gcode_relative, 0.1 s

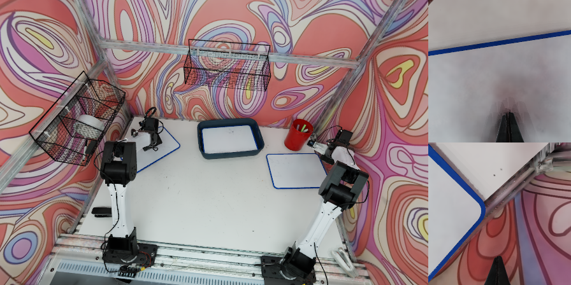R 531 -580 54, 51 -31 -80, 69 -42 60, 0. L 535 377 20, 47 34 -82, 60 -80 1, 0. Camera -116 -9 881, 63 3 -78, 8 -100 3

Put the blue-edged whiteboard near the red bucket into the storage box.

T1 G91 G1 X-0.3 Y0.1 Z-0.4
